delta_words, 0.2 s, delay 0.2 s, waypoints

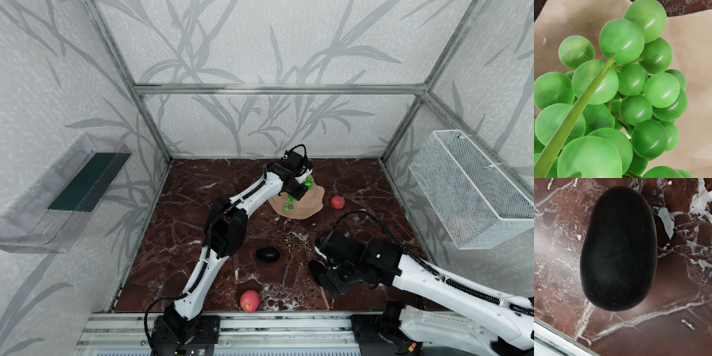R 213 689 177, -8 99 12, 81 0 59, 88. L 130 712 525, 38 85 37, 70 -1 -71, 57. Camera 798, 0 77 64, 100 0 0

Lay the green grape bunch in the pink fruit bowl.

R left 10 up 5 away 17 tipaway 4 cw 4 tipleft 3 open 1 L right 2 up 14 away 6 tipaway 2 ccw 1 tipright 1 close 40
